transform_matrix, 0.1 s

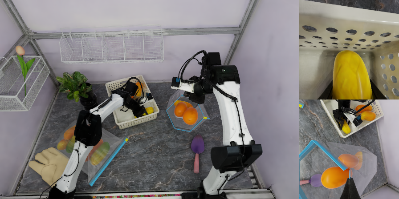R 363 -231 309, 39 37 -84, 92 -24 32, 1. L 472 -44 23, 4 -60 -80, -93 -31 18, 45. Camera -121 -60 875, 63 -1 -77, -3 -100 -1
right matrix: 0.080 0.915 0.394 0.363 0.898 -0.238 0.370 -0.231 0.432 0.325 -0.841 0.309; gripper: 0.001
left matrix: 0.359 -0.932 0.044 0.472 -0.736 -0.312 -0.600 -0.044 0.573 0.183 -0.799 0.023; gripper: 0.045

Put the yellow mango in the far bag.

right matrix: 0.080 0.915 0.396 0.362 0.898 -0.238 0.370 -0.231 0.432 0.326 -0.841 0.309; gripper: 0.000
left matrix: 0.357 -0.933 0.043 0.473 -0.735 -0.309 -0.603 -0.045 0.576 0.183 -0.796 0.030; gripper: 0.040
